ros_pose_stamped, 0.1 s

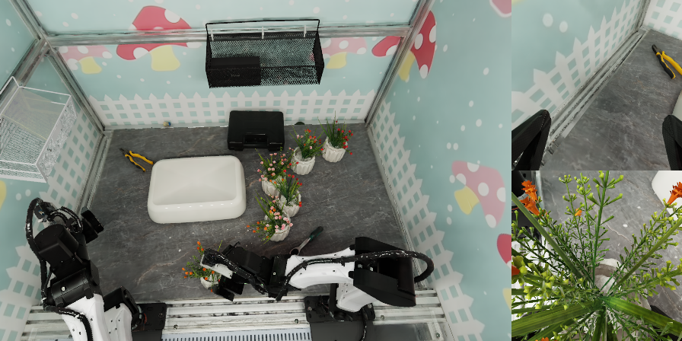R 102 51 80, 21 73 -65, 96 -27 1, 92. L 211 436 233, 77 52 -37, 56 -83 0, 91. Camera -133 -45 957, 56 -3 -83, -4 -100 1
right_pose: {position: {x: 0.1018, y: 0.0508, z: 0.0797}, orientation: {x: -0.724, y: -0.550, z: -0.334, w: 0.250}}
right_gripper: {position: 0.0916}
left_pose: {position: {x: 0.2110, y: 0.4359, z: 0.2331}, orientation: {x: -0.791, y: -0.240, z: -0.538, w: 0.164}}
left_gripper: {position: 0.0909}

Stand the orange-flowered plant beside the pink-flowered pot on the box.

right_pose: {position: {x: 0.1070, y: 0.0657, z: 0.0808}, orientation: {x: -0.721, y: -0.544, z: -0.345, w: 0.255}}
right_gripper: {position: 0.0918}
left_pose: {position: {x: 0.2110, y: 0.4359, z: 0.2331}, orientation: {x: -0.791, y: -0.240, z: -0.539, w: 0.164}}
left_gripper: {position: 0.0916}
